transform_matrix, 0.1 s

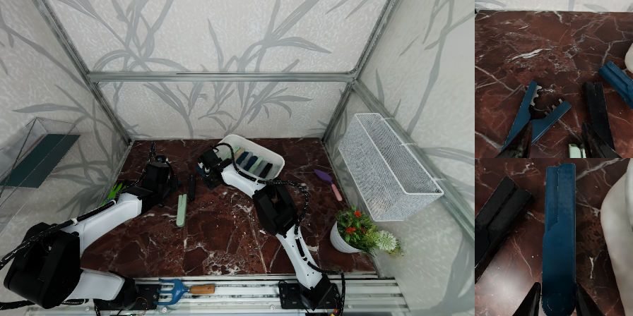R 435 57 40, 36 30 -89, 65 -76 0, 32. L 398 228 113, 73 9 -67, 11 -99 -1, 49. Camera -47 -60 795, 64 0 -77, -1 -100 0
right matrix: 0.671 0.651 0.355 0.435 0.578 -0.759 0.300 0.057 0.465 0.004 -0.885 0.040; gripper: 0.032
left matrix: 0.670 0.112 0.734 0.398 0.070 -0.994 0.087 0.228 0.739 -0.007 -0.674 0.113; gripper: 0.049

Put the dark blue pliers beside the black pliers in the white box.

right matrix: 0.716 0.586 0.379 0.427 0.523 -0.810 0.266 0.063 0.463 0.008 -0.886 0.109; gripper: 0.021
left matrix: 0.652 0.118 0.749 0.406 0.076 -0.993 0.090 0.213 0.754 -0.002 -0.657 0.112
